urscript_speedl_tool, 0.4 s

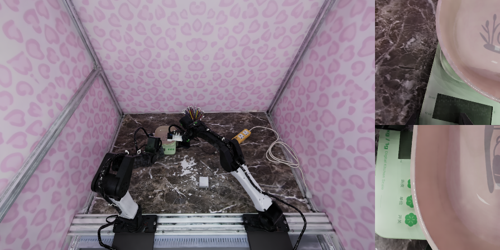R -71 861 544, -54 84 -3, -4 0 100, 9. L -200 852 501, -4 79 62, 97 -13 22, 36. Camera 885, -1 77 64, 100 1 0

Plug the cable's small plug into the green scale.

speedl(in_tool([-0.016, 0.001, -0.021, 0.00, 0.00, -0.01]), a=5) # right
rq_move(161) # right
speedl(in_tool([0.026, -0.014, -0.021, 0.04, 0.04, -0.01]), a=5) # left
rq_move(156) # left
